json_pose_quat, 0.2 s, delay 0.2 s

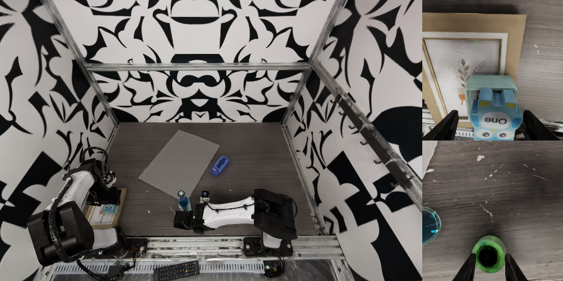R 114 -37 42, 39 -5 -92, -10 -99 1, 31. L 169 393 80, -8 7 -99, 5 -100 -7, 73. Camera -129 -56 887, 63 -2 -77, -1 -100 1
{"right": {"position": [0.114, -0.037, 0.042], "rotation": [0.016, 0.979, -0.048, 0.198], "gripper": 0.031}, "left": {"position": [0.169, 0.393, 0.080], "rotation": [0.035, -0.998, -0.025, 0.041], "gripper": 0.073}}

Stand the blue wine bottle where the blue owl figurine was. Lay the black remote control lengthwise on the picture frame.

{"right": {"position": [0.113, -0.038, 0.036], "rotation": [0.012, 0.979, -0.049, 0.196]}, "left": {"position": [0.160, 0.366, 0.133], "rotation": [0.038, -0.998, 0.020, 0.043]}}
